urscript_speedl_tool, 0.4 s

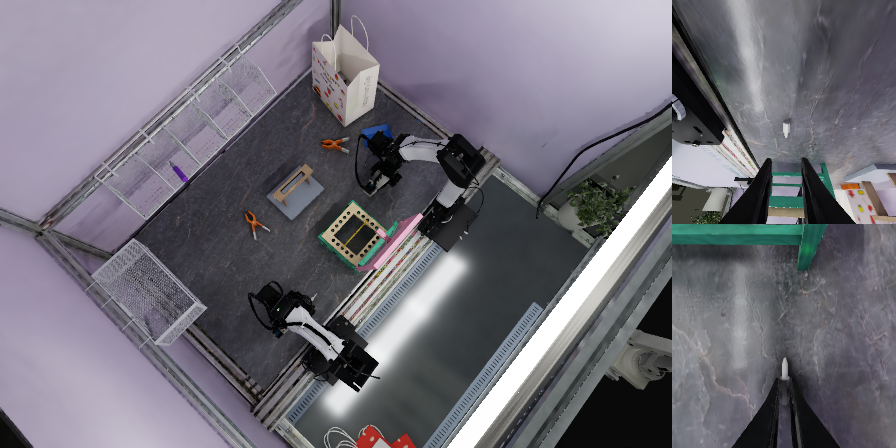R 159 1481 547, -28 91 -32, -75 0 67, 10. L -94 1423 124, 22 95 23, -76 2 65, 28. Camera 1498, 0 96 27, 100 0 0

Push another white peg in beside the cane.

speedl(in_tool([0.008, 0.002, -0.031, -0.02, -0.02, -0.01]), a=5) # right
rq_move(189) # right
speedl(in_tool([0.004, -0.005, 0.106, 0.01, -0.03, 0.00]), a=5) # left
rq_move(193) # left
